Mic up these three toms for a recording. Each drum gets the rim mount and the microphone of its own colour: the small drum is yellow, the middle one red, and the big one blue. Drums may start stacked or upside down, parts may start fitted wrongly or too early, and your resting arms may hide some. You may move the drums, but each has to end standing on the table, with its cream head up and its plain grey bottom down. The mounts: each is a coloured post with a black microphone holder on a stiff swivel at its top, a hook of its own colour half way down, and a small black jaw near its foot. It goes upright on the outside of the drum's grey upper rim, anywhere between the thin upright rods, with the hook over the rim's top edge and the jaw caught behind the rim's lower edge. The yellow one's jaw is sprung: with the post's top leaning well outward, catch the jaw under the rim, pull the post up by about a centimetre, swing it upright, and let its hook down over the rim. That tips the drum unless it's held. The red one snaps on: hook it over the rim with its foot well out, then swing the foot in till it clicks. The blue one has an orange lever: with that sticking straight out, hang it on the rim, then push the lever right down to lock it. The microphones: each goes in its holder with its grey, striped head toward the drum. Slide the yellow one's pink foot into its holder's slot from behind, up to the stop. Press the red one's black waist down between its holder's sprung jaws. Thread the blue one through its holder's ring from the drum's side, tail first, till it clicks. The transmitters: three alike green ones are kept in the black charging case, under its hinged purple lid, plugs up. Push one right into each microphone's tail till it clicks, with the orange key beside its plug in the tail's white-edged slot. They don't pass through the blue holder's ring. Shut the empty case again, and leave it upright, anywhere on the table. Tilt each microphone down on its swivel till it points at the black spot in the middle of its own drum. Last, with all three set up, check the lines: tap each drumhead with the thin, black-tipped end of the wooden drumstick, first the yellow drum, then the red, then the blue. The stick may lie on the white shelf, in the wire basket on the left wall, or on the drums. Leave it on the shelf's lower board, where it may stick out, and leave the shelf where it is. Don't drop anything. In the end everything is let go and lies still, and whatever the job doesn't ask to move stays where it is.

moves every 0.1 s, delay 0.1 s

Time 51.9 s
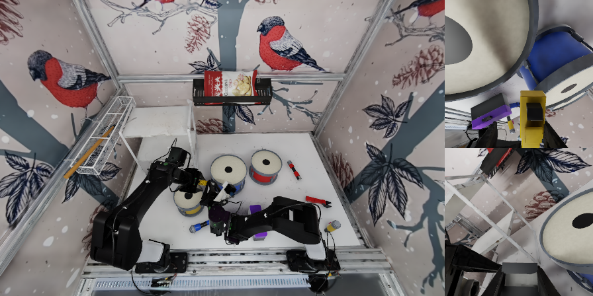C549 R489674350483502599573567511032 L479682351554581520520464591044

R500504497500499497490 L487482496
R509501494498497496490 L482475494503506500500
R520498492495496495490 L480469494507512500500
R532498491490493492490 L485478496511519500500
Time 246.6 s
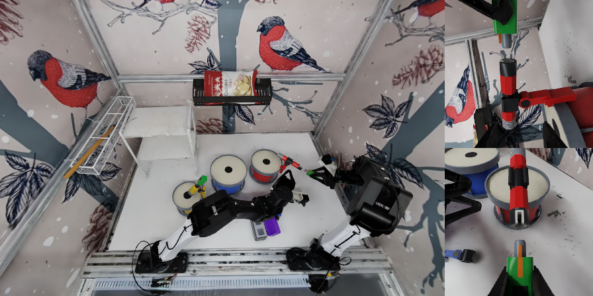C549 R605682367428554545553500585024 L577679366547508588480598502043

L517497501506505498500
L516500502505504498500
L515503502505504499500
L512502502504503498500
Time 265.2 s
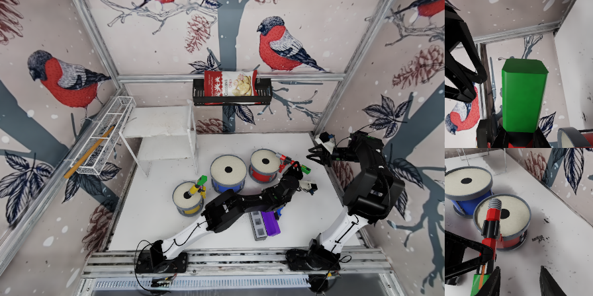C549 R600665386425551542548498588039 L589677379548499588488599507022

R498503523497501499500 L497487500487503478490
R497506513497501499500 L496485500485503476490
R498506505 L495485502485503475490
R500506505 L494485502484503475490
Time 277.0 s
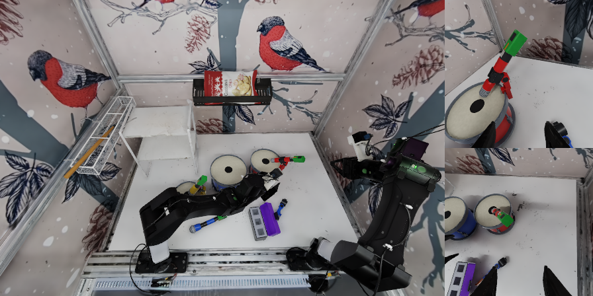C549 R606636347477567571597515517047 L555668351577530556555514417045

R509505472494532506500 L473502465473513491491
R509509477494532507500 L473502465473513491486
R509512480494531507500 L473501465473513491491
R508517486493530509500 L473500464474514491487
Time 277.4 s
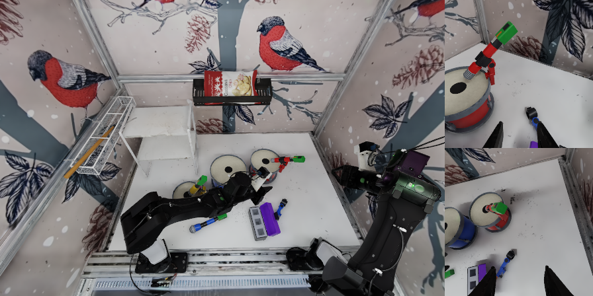C549 R605639338489571570596526489048 L547668343585532541547488412028

R507520491493529509500 L473500463474514491491
R506526499491527510500 L473500463474514491486
R506529505490526510500 L473500462473515491490
R506530514490523508500 L475500464475514491490
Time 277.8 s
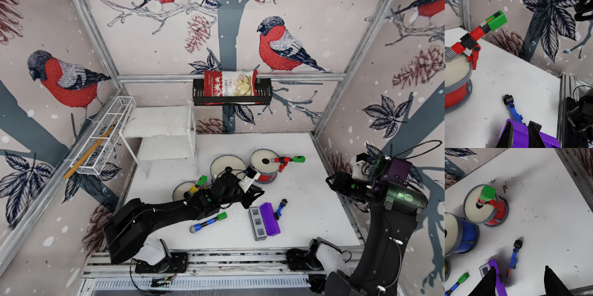C549 R601649334491579561587536467048 L539667335592531525536463414010

R505530519490521505500 L477500465477513492495
R505525521493517503500 L481498469481512492500
R502525522494515500500 L483495472483511492500
R499525522494513499500 L483493474484510492500
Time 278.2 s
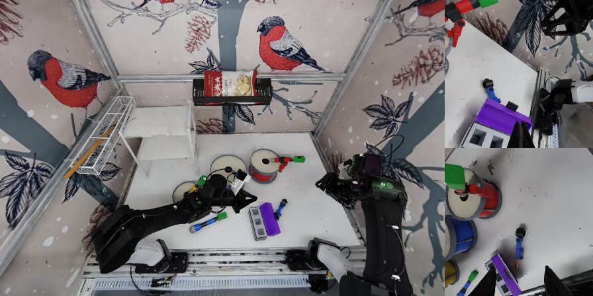C549 R597662337488588545578537450048 L533668328595528511526443422001

R494528523493510498500 L482493474485510492500
R500517520498510497500 L485494478489509493500
R499519519498509495500 L488495481491508494500
R495521518498507495500 L489496483492507495500
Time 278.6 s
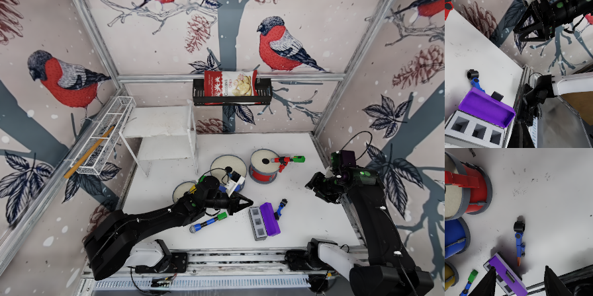C549 R592672339487593534575532442048 L530667324597522503518433428001

R489528518495505495500 L488496483492507495500
R494521516497505495500 L489496485494506496500
R494521514498505493500 L492496488496505497500
R491522512498504492500 L495497490498504498500
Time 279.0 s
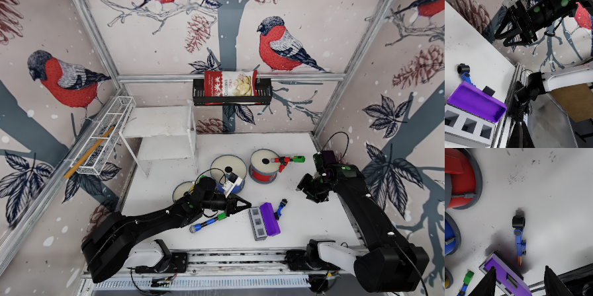C549 R585681340487597522576524439048 L528666321598519499513427433001

R486530510495503492500 L495499492499503499500
R492523510497504493500 L495500493
R494523509499504492500 L495500493
R494521507501503491500 L496500494
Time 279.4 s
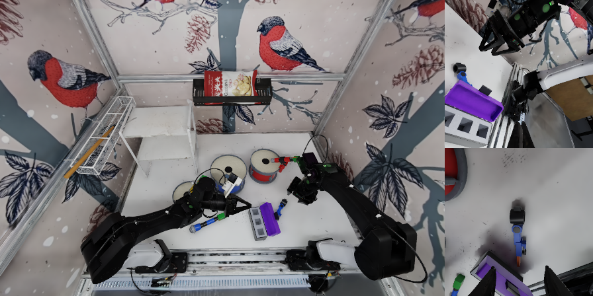C549 R579690339490599511577515438048 L528666320598518497511427433001

R492523505499502491500 L497501496
R494521505500502491500 L498502498
R498515508502503492500 L499502500
R500512508503503492500
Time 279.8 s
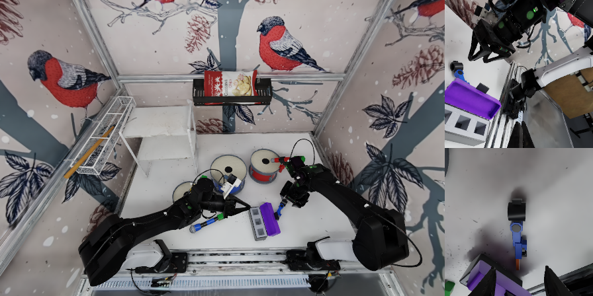C549 R574697337494600503579507439048 L527666319598518496510427433001

R502510508504502493500
R503510508504502493500
R504509507504502494500
R504508507504501494500
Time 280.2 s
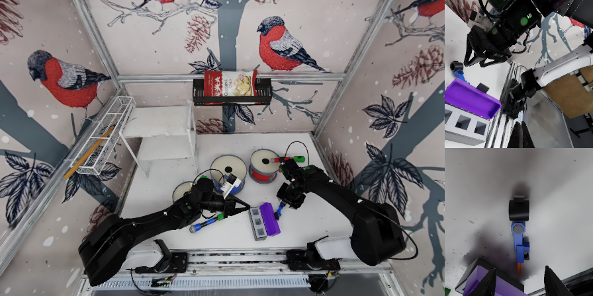C549 R572700337496600502579504439048 L527666319598518496510427433001

R504508507504501494500
R503508507504501494500
R504506508504501494500
R506503509504501494500
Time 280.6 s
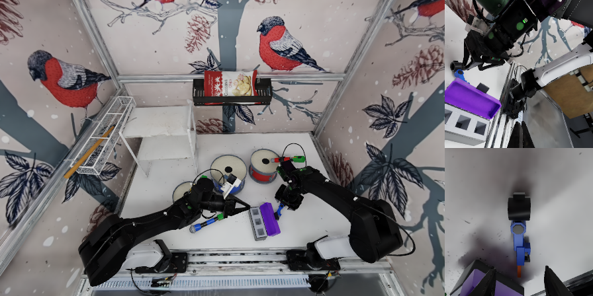C549 R571703336497600500579503439048 L527666319598518496510427433001

R507501509505501494500
R507500509505501495500
R507499509506501495500
R507499509506501495500
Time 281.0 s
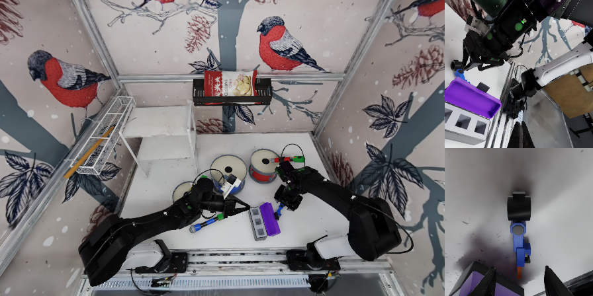C549 R571703336498600500579502438048 L527666319598518496511426433001

R506499508505501496500
R505499505503500497500
R503499503
R502499501
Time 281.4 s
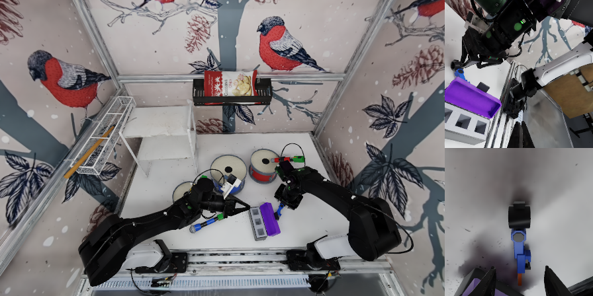C549 R573703338502600504579501438048 L527666319598518496511426433001

hold
hold
hold
R500509501
R500519501
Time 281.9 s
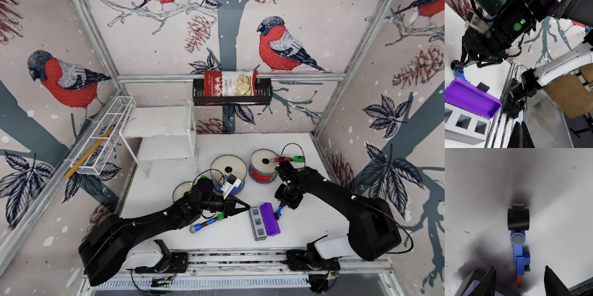C549 R573704338502600504579501438048 L527666319598518496511427433001

R500528502501500500500
R499533505
R499531507
R498527509
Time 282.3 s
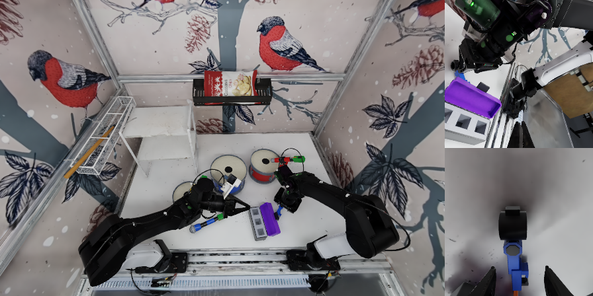C549 R573713337503600503579500438048 L527666319598518496511427433001

R498521509
R498517508
R499512506
R500507505
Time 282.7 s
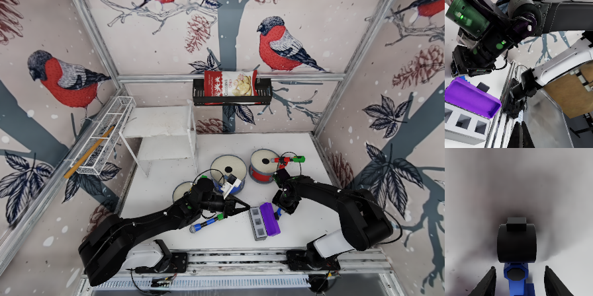C549 R573718339502600505579502438048 L527666319598518496511427433001

R500504503
R501504501
R501504500499499499460
R501504500499499499460
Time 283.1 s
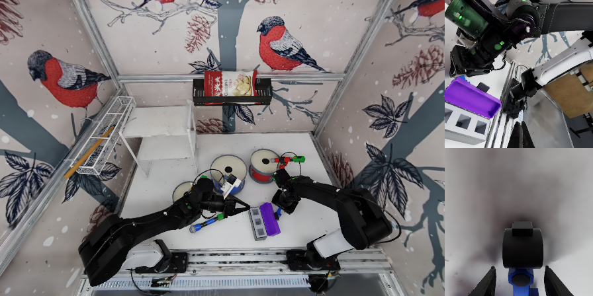C549 R573718339502600506579502438028 L527666319598518496511427433001

R501504499499499499472
R501504499498499499481
R502504499498500499481
R502504498498500499481
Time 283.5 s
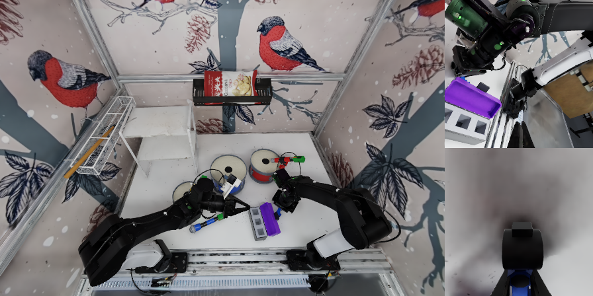C549 R573718339502600506579502438020 L527666319598518496511427433001

R501497498
R501491498
R501485500
R500479501
R499480503
R499484503
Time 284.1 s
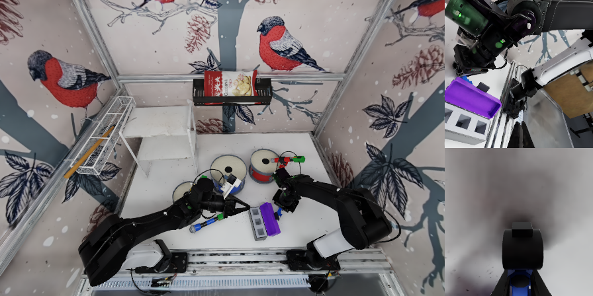C549 R573716339503600504579500438020 L527666319598518496511427433001

R500489501
R500491501
R499491503
R499491503
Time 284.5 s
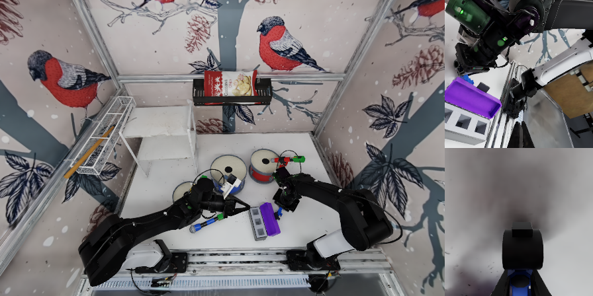C549 R573715338503600503579499438020 L527666319598518496511427433001

R499492504
R499495503
R500498501
hold
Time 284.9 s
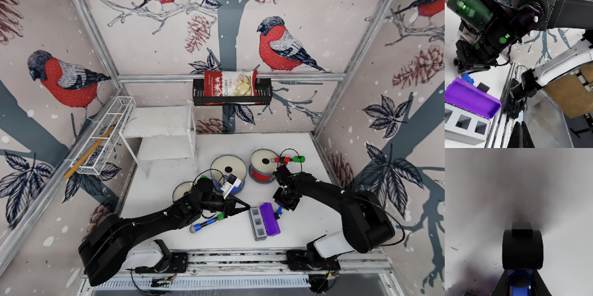C549 R573713339503600505579501438020 L527666319598518496511427433001

hold
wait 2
R506490501502498502490 L507503500
R512481502504496504490 L514507501501499501500
R522474503508492508490 L520509500
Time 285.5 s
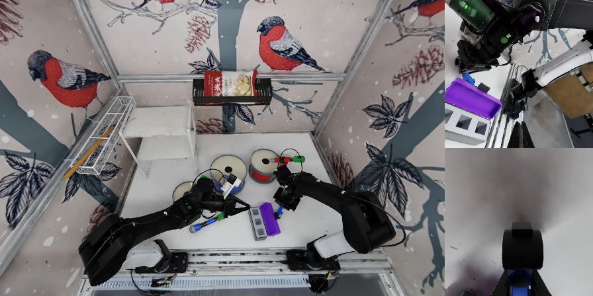C549 R575711340502600507579503439020 L528667320598519497512427433001

R528473502510488511490 L523508499
R520483499507488509490 L517503500
R515488495506484511490 L510498501
R512491493506481513490 L505496501
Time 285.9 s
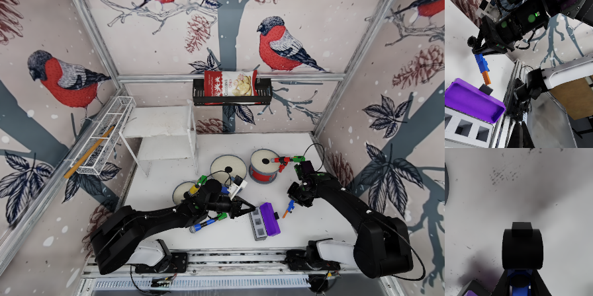C549 R585701342494598519582516445020 L533670321598521497514427433001

R513486494509480516490 L503496499
R511481496512479517490 L503497498
R501480496514476518490 L503498497
R497477498515475519490 L503499497
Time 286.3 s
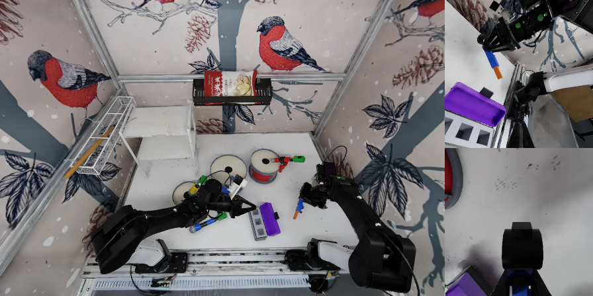C549 R593696341479594526584531456020 L533669321598520498513428432001

R492473501517475520490 L502500498
R489468504519475520490
R483468503520475521490
R480469502519476522490
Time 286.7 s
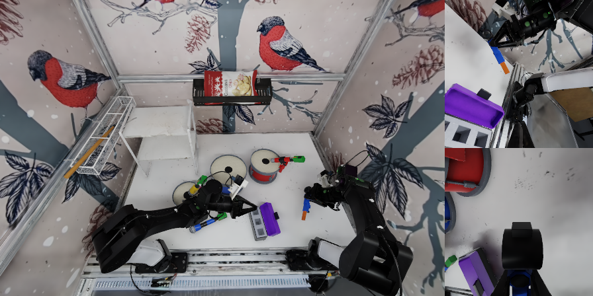C549 R595688340461586534585548477020 L534669320598519498512428432001

R475469500519477522490
R473467500519478523490
R469465499520479523490
R466464498519481524490
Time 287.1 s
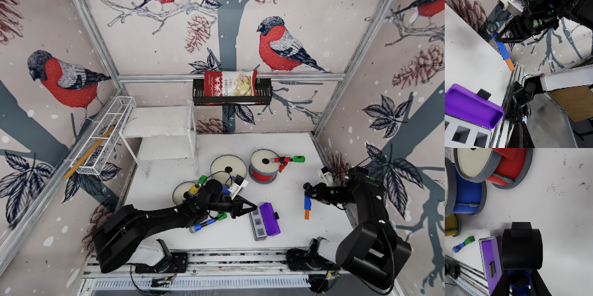C549 R591681340442573536579561503020 L534669320598519498512427432001

R462464497519482524490
R460463496518483525490
R456462496518484525490
R453461496518484526490
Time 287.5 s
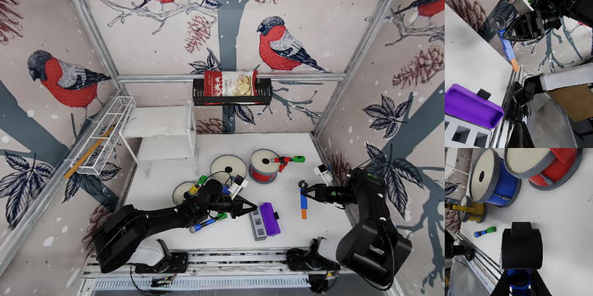C549 R582674338425558533566570526020 L534669320598519497512427432001

R464468498513489521490
R464469497512491521490
R461468496512491521490
R463471496511492520490
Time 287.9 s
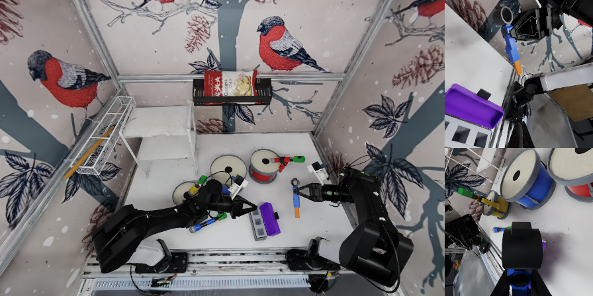C549 R571667337415544527552573544021 L534669320598519497512427432001

R462472496510493521490
R462474498508493521490
R461474498508492521490
R462473499507492520490
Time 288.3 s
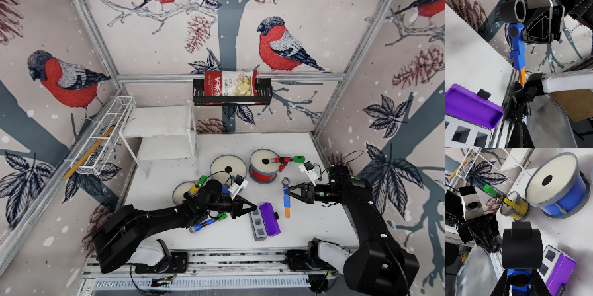C549 R559661333408532523539573556020 L534669320598519497512427432001

R465474502506493519490
R468475502505493518490
R473476503504493516490
R479477504504493513490
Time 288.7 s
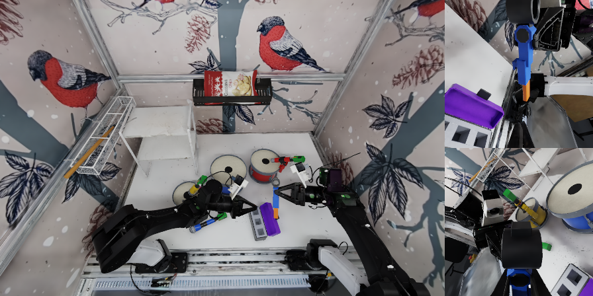C549 R549658332404520520528574561020 L534669320598519497512427432001

R482480503504494510490
R484484500505494508490
R486489498504495506490
R489491499505496505490
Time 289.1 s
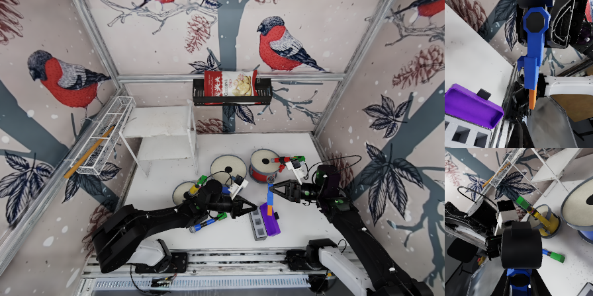C549 R544653333402512516520575563020 L534669320598519497512427432001

R490493499505497504490
R490495499505497504490
R489495498504497504490
R492496499504497503490
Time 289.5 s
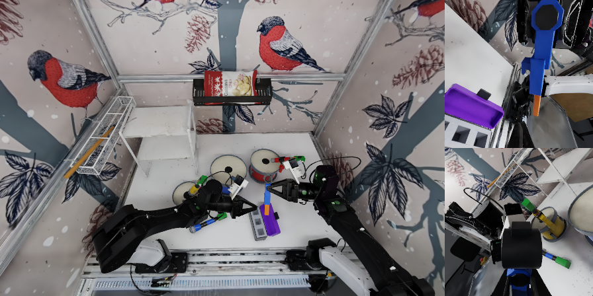C549 R541652332402510514517574565020 L534669320598519497512427432001

R495497500504498503490
R498498501503498502490
R498500500503498502490
R498501499502498501490
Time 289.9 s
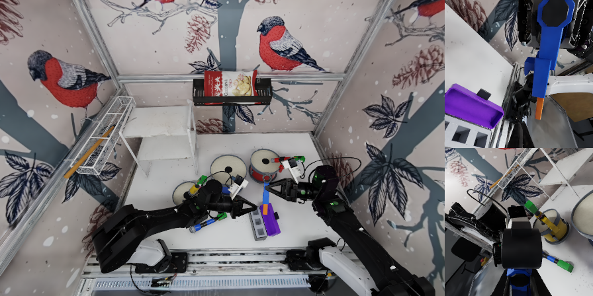C549 R541651332401508514516573566020 L534669320598519497512427432001

R498501499502498501490
R498501499502498501490
R498500499
R499499498
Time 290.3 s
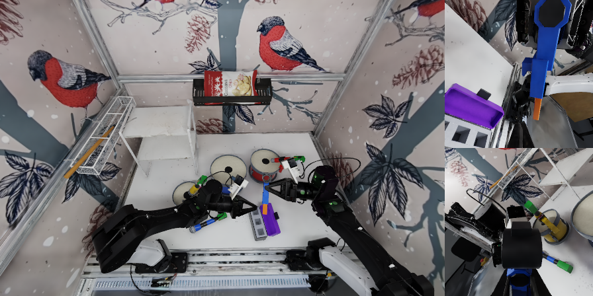C549 R540652333401508514515573567020 L534669320598519497512427432001

R499498498
R500499498
hold
hold
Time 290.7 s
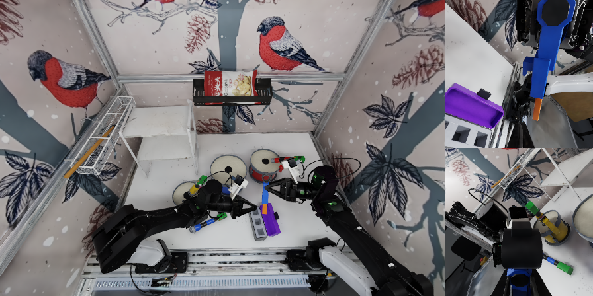C549 R540651332401507513514572568020 L534669320598519497512427432001

hold
hold
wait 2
L506501500
L512502500
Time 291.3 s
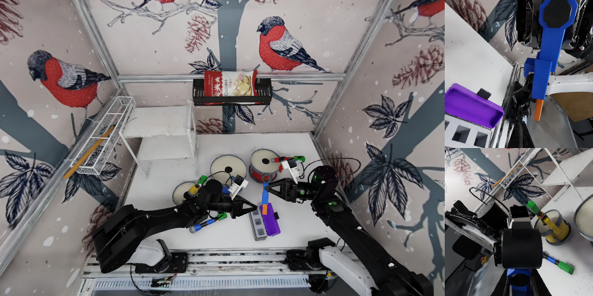C549 R540651332401507513514572568020 L534669320598519497512427432001

L518502501
L521496504502499497500
L522490506503499494500
L522487506503499493500
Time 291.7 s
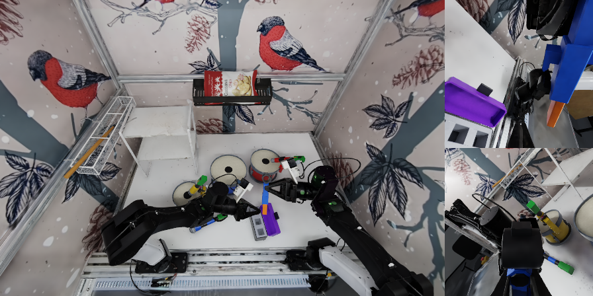C549 R540651332401507513514572568020 L538674319597523495514426434001

L516485506503499493500
L510483506503498494500
L505480500503498494500
L503480494503499495500
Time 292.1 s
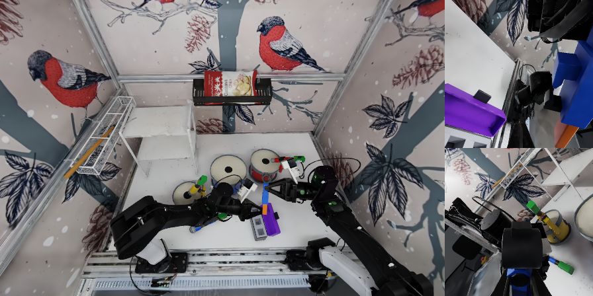C549 R540651332401507513514572568020 L542675319597522496514427434001

L501478490503499495500
L499476489502499495500
L497475490502498495500
L495479490500498497500
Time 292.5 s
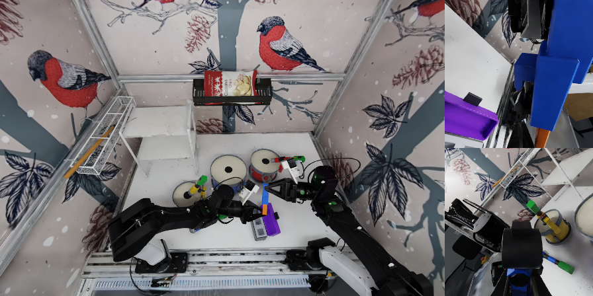C549 R540651332401507512513572568020 L543671316598520496512428432001

L495478489501499497500
R500500502 L495474488501500496500
R500500503 L496470490501501495500
R500500504 L497466491502502494500
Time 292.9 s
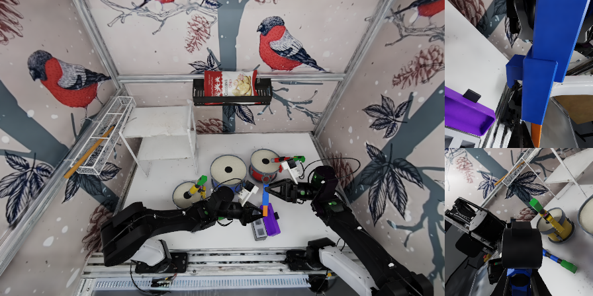C549 R540651331401506510511573568021 L542670314597523499517427433001

R500501504 L499463494502502494500
R500501504 L500459496503503493500
R500500503 L502455499503503492500
R500500502 L503452502504503491500
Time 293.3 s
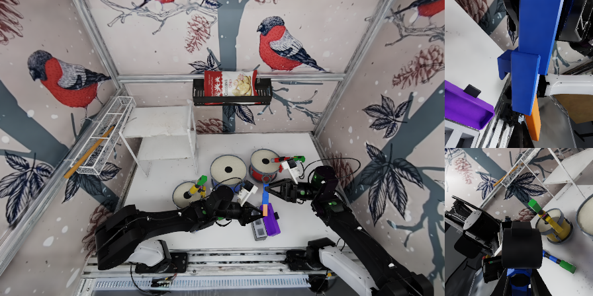C549 R540651332401507512513573568021 L541669314596527499520426435000

L503450506505503489500
L503447507505503488500
L504448504506504487500
R500499498 L504450502507504486500
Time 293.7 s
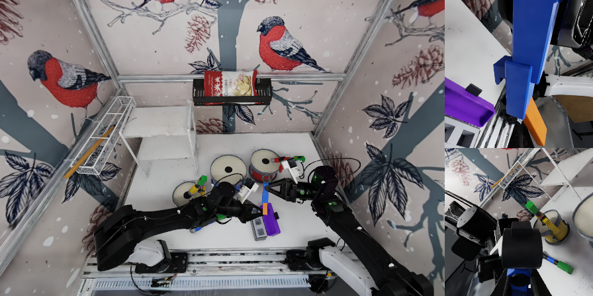C549 R540651333401507514515572567021 L541667316595530498522425437000

R500499497 L497454498508503486500
R500499498 L492456496508503486500
R500500498 L487458495508503486500
L489461495508503486500
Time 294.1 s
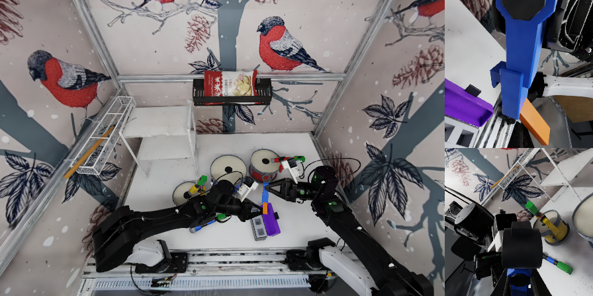C549 R540651332401507514515572568021 L539664315596528498520425437000

L489469494507503488500
L491474495506503490500
L490477495506503490500
L489480496505502491500
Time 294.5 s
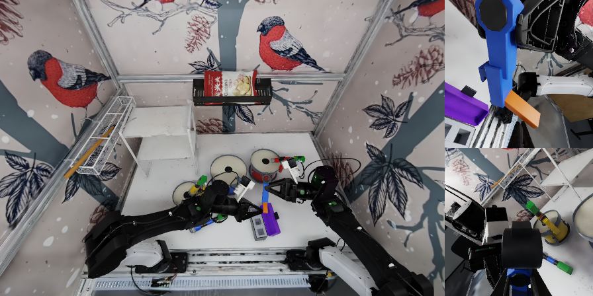C549 R540651332401507513514572568021 L537661314597524497516426435000

L488486496504502493500
L488491497503502495500
L491492498503501496500
L493492498503501496500
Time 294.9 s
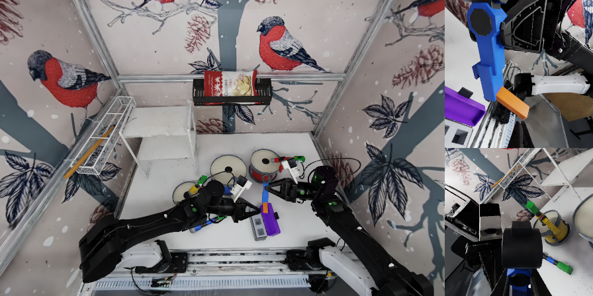C549 R540651332401507513514572568021 L534659313598521497514426434000

L495492498503501496500
L496493498503501496500
L496493499503501496500
L496492499503501496500
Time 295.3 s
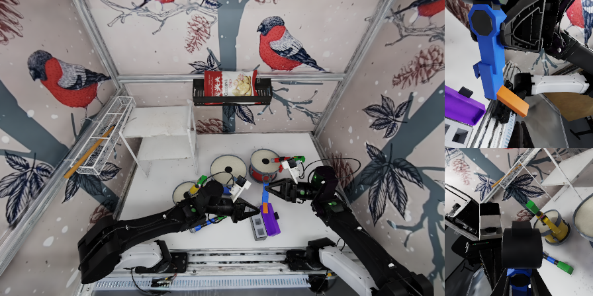C549 R540651332401507513514572568021 L534659313598521497513426434000

L497492499503501497500
L498493500502501497500
L499497500
hold
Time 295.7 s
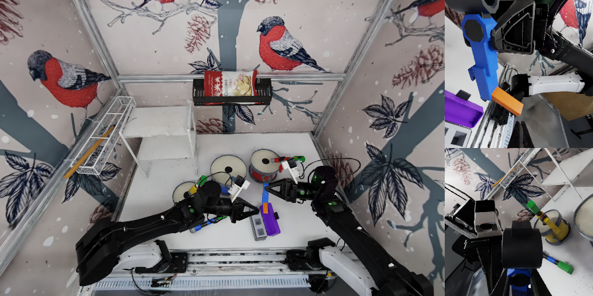C549 R540651332401507513514572568021 L533657313598517496510428432000

hold
hold
hold
L503507498
L506514495
